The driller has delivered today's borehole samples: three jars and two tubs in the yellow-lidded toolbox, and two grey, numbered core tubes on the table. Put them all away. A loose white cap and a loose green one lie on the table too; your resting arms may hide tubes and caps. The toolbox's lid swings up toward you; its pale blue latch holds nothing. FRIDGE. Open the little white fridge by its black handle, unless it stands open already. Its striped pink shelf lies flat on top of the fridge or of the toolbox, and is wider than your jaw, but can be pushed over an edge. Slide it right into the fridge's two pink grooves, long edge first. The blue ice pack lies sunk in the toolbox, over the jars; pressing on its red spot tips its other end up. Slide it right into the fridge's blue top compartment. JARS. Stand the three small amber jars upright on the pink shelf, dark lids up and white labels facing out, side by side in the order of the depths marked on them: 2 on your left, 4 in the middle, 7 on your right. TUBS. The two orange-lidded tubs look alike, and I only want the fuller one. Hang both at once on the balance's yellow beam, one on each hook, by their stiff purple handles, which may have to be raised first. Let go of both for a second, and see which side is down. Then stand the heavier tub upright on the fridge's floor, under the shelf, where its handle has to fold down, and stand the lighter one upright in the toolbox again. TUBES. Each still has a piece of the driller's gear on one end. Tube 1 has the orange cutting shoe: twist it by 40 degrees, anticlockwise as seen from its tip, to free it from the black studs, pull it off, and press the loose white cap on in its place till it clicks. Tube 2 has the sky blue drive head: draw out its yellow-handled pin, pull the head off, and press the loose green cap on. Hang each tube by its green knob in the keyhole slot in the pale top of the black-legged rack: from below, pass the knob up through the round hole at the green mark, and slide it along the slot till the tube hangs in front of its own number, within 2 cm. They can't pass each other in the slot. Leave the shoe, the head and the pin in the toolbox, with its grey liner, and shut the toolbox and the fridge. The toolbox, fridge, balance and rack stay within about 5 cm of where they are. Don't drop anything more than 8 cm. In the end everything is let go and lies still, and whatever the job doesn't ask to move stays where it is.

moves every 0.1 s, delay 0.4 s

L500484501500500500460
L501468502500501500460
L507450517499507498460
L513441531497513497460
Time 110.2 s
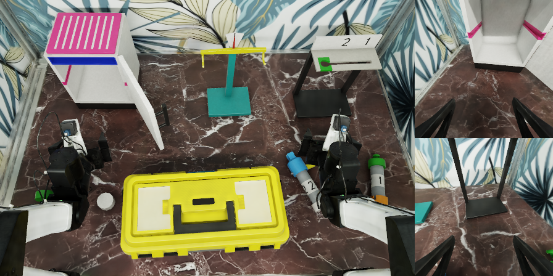C563 R579689352518538591598497481095 L417691351482537591598504518095

L519448537493515497460
L525460533488516498473
L530467528487512499490
L532468528487509499500
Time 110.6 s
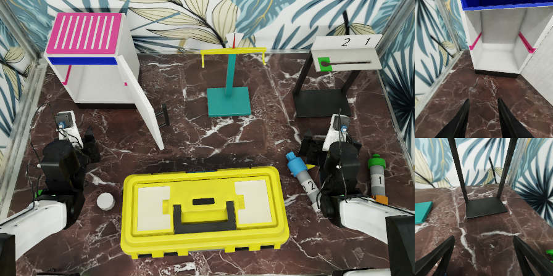C563 R579689352518538591598497481095 L418679354484535592599503516036

L534468527488506500500
L531465527489504500500
L529466530490502500500
L526468533491501500500
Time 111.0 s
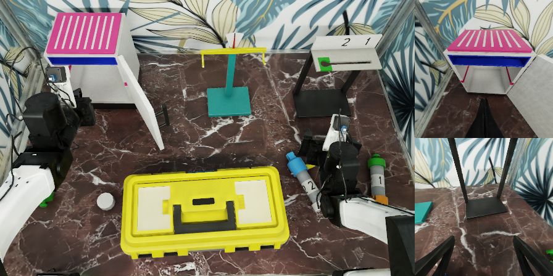C563 R579689352518538591598497481095 L423658368495537593600501505000

L523483534491501500500
L519496534491501500500
L516505531491501500500
L511507522492501500500
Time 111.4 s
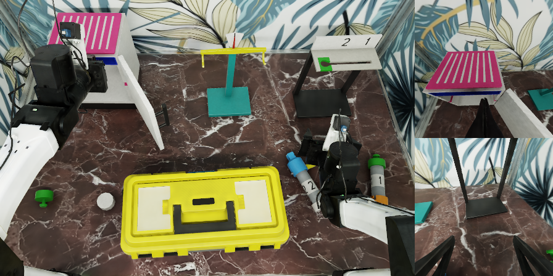C563 R579689352518538591598497481095 L435643380502541591600500497000

L510505518494502500500
L510502515496502500500
L511500517498502500500
L511502515498503500500
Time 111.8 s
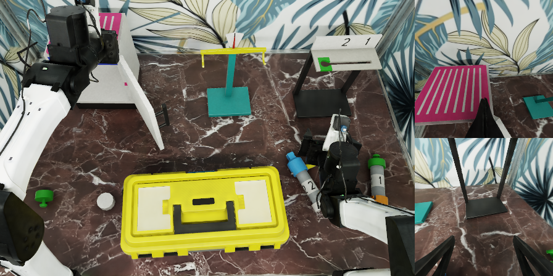C563 R579689352518538591598497481095 L441639393504546588600500495000

L510503512498503500500
L509501510498503500500
L509499509
L509499509
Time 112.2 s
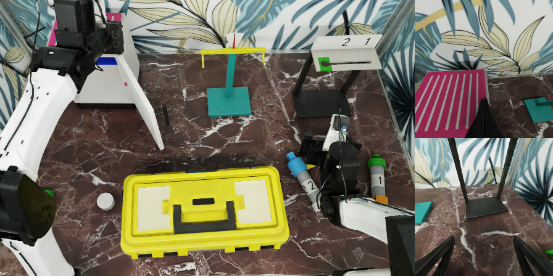C563 R579689352518538591598497481095 L443639399505549587600500495000

L509500509
L509502509499503500500
L507502506
L506501503
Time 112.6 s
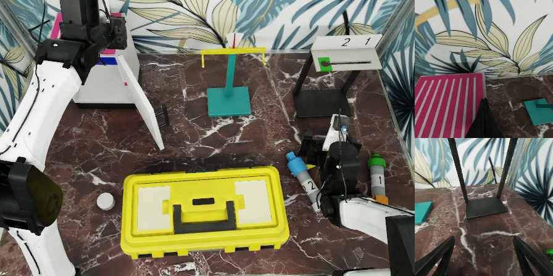C563 R579689352518538591598497481095 L444640402506550586600500494000

L505500501
L505499502
L505498502
L504498502
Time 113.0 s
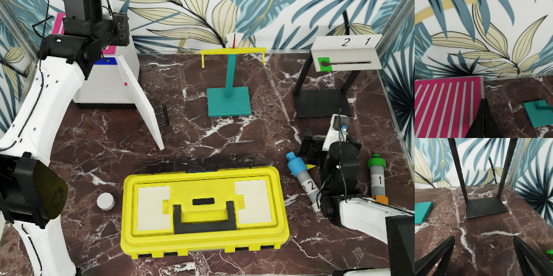C563 R579689352518538591598497481095 L445640404507551586600500493000

L504499501
L503500501
L502501500
hold
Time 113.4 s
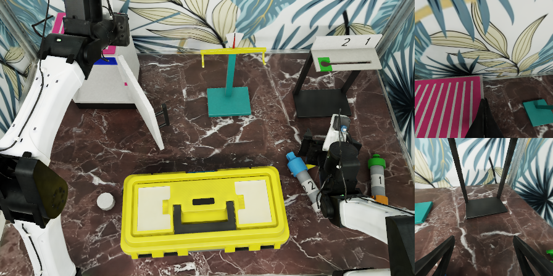C563 R579689352518538591598497481095 L446640405507551586600499492000

hold
hold
L501508500498500500500
L501517499496500500500
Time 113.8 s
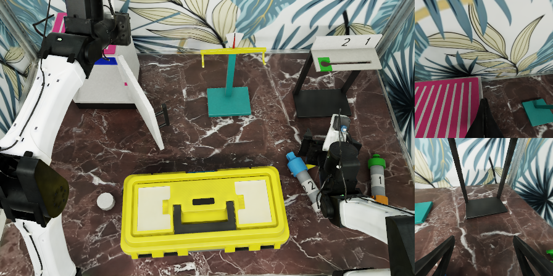C563 R579689352518538591598497481095 L447640405508551586600500491000

L501524499494500501500
L500529499493499501500
L499529499493499501500
L499523498494499501500
L498516498496499500500
L498511498
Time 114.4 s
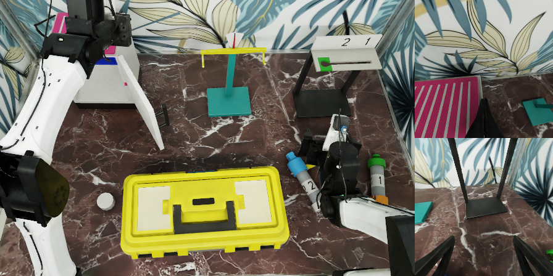C563 R579689352518538591598497481095 L447642405508552585600500491000

L498509498
L499508498
L498508499
L494505499
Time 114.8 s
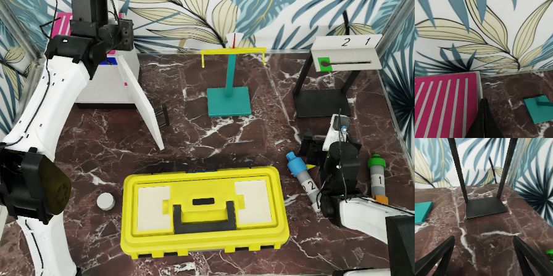C563 R579689352518538591598497481095 L447646405508556583600500490000

L491501500500498500500
L491500500
L490499499
L487499499500497500500
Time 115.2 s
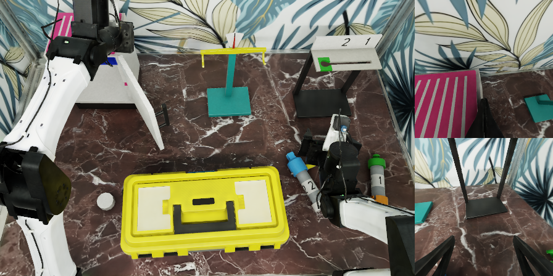C563 R579689352518538591598497481095 L447648405508557582600500490000

L486499499500497500500
L483499499499496500500
L480499498499496500500
L480499498499496500500
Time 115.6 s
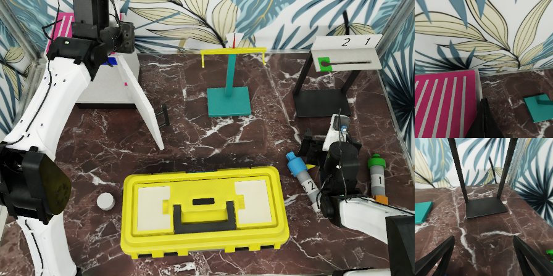C563 R579689352518538591598497481095 L447648405509557582599500490000

L482499498499496501500
L482500498499495501500
L482500498499495501500
L482500498499495501500
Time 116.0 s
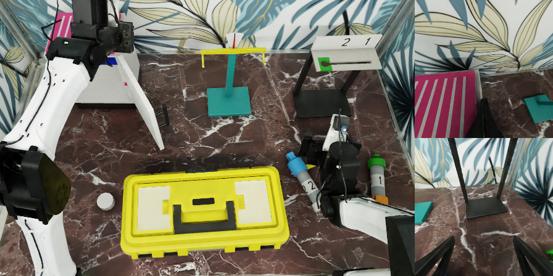C563 R579689352518538591598497481095 L447648405509556582599499489000

L482499498499495501500
L482500497499495501500
L483500497499495501500
L484500498499495502500
L486501498498496502500
L499503498
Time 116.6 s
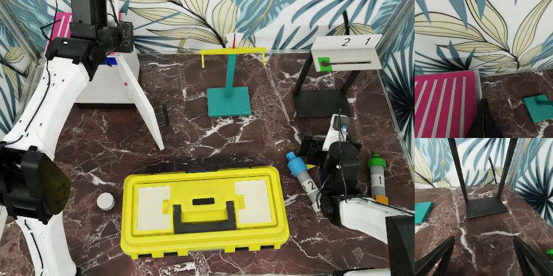C563 R579689352518538591598497481095 L447648405510556582599498489000

L512503497498503500500
L515503497499504500500
L513502498499503500500
L510501499
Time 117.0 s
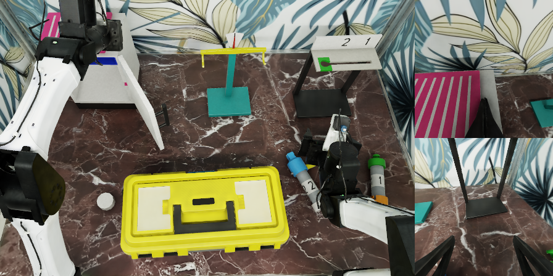C563 R579689352518538591598497481095 L439647405503556583600500496000

L509501500
L508501500500503499500
L508501500500503499500
L507501500500503499500
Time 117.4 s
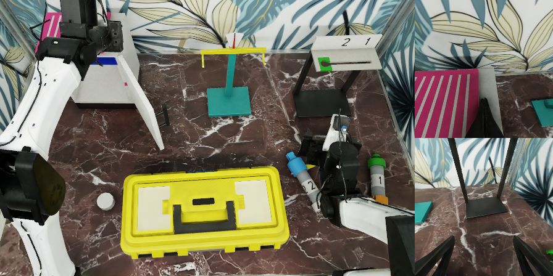C563 R579689352518538591598497481095 L439648405502557582600501497000

L507501500
L500501500500501499500
L492501500499500499500
L484501500499498499500
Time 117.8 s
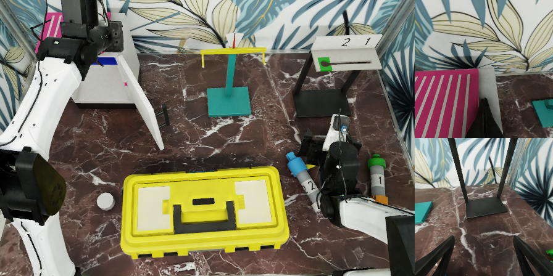C563 R579689352518538591598497481095 L439648405502557582600501497000

L478501501499497499500
L474501500499496499500
L468501501499494500500
L470501500499494501500
L472501500500493501500
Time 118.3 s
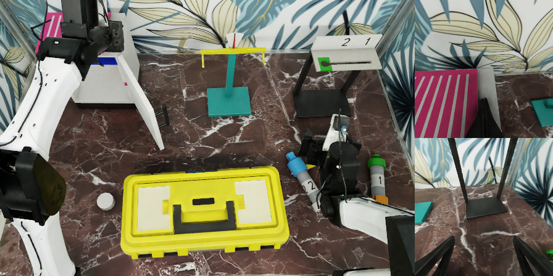C563 R579689352518538591598497481095 L440648405503557582600500496000

L474502500500493502500
L475502501500493502500
L480494500501494502500
L485486500503495502500
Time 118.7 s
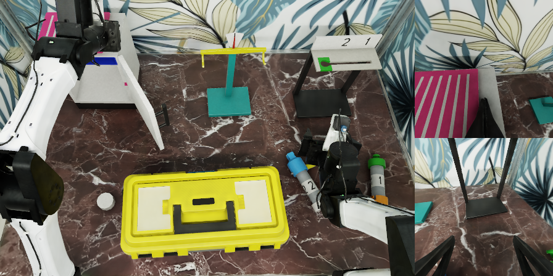C563 R579689352518538591598497481095 L438648405506557582600498494000

L487472500506496501500
L487457500510496501500
L487458500510496501500
L488459502511496501500
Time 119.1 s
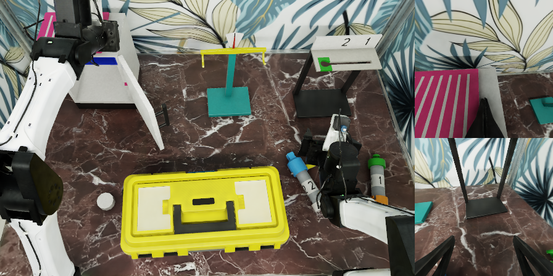C563 R579689352518538591598497481095 L438647405505557582600498495000

L490460503511496500500
L490460503511497500500
L491461504511497500500
L491461504511497500500
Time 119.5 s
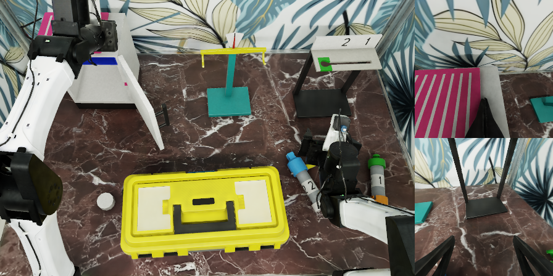C563 R579689352518538591598497481095 L437647404504558581600498496000

L493465504511497500500
L496473503509498500500
L499484503506499500500
L501496503
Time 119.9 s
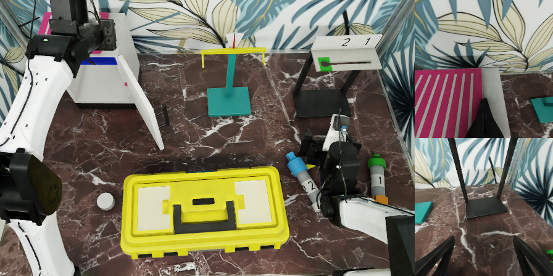C563 R579689352518538591598497481095 L436645404503557582600499497000

L501504503
L501505502
L502506502
L502507501
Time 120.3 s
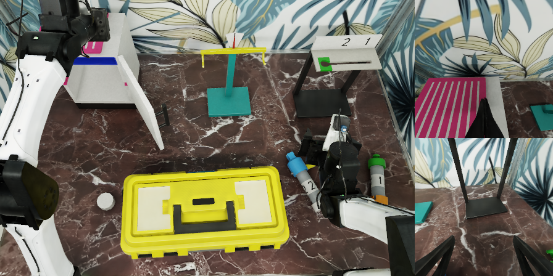C563 R579689352518538591598497481095 L434636404501550587600499499000

L501506501
L501506501
L501506501
L501506501
L501506501
L506515501496502500500
L511524501494503500500
L516533501493503500500
L518539501491504501500
L517538500491503501500
L513534500492503501500
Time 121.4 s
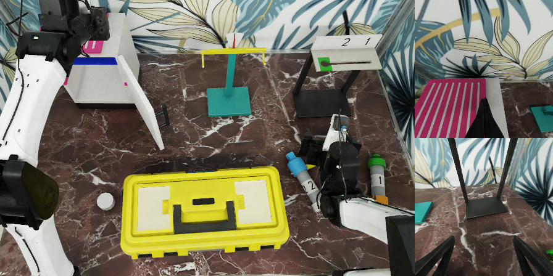C563 R579689352518538591598497481095 L434636404501549587600499499000

L506530498493502500500
L503527498493501500500
L502522498494501500500
L503518499496501500500
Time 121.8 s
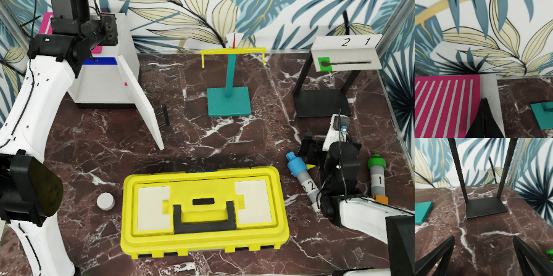C563 R579689352518538591598497481095 L438643405503553585600500497000

L503515498496501500500
L503514498496501500500
L498513498496500500500
L493513498496499500500
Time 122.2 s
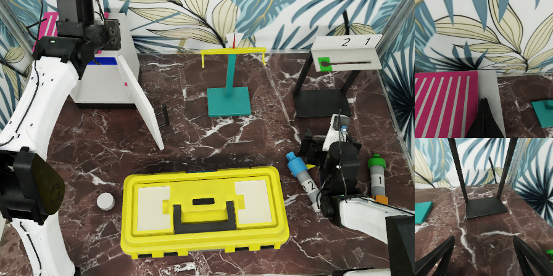C563 R579689352518538591598497481095 L438647405503556583600500497000

L490513498496498500500
L488513498496498500500
L485513498496498500500
L484512498496498500500
L486513498496498500500
L485513498496497501500
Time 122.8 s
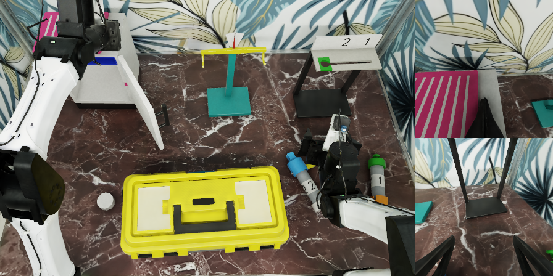C563 R579689352518538591598497481095 L438647405503556583600500497000

L484513497496497501500
L483514497496496501500
L485514497496497501500
L487513496496497501500
